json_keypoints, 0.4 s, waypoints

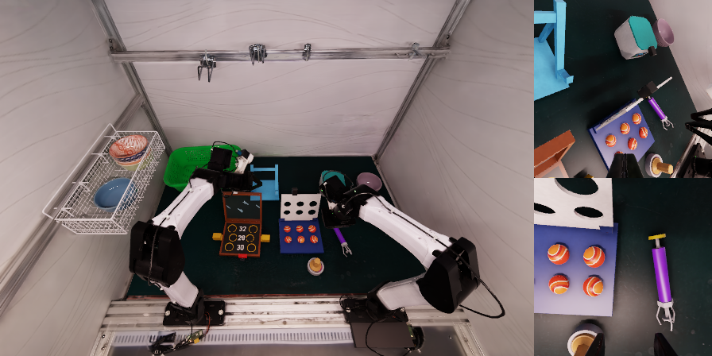R 262 -186 156, 26 -3 -97, 8 -100 5, 37. L 381 86 242, 32 -75 -57, -43 -66 62, 0. Camera -129 57 874, 65 0 -76, -1 -100 -1
{"right": {"points": [230.6, -182.1, 271.6, 259.5, -157.2, 154.4, 263.8, -213.9, 157.2]}, "left": {"points": [341.9, 176.4, 310.6, 376.4, 79.3, 248.2, 384.9, 92.4, 235.8]}}

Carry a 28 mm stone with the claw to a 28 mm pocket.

{"right": {"points": [223.9, -222.5, 235.9, 228.8, -195.4, 115.5, 238.5, -253.0, 117.2]}, "left": {"points": [341.6, 176.3, 310.7, 376.1, 79.2, 248.3, 384.7, 92.4, 235.8]}}
